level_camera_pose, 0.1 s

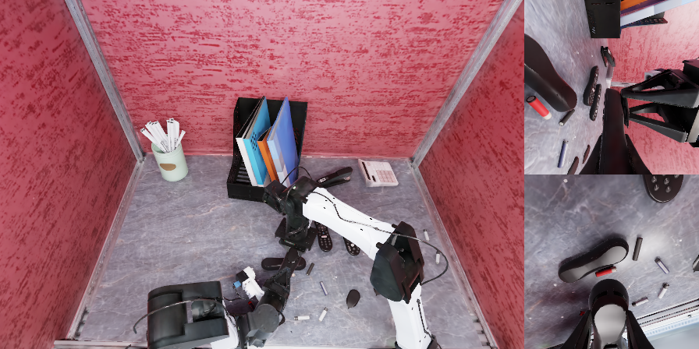R 106 783 377, 4 99 -11, 89 -9 -44, 33. L 78 801 315, 46 13 88, 6 -99 12, 20. Camera 910, 1 76 65, 100 -1 0
R526696344504599489589491456033 L520700329546513588506401512020

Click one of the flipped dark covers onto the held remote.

R526696344504599488589491456030 L520700329546513588506401512000
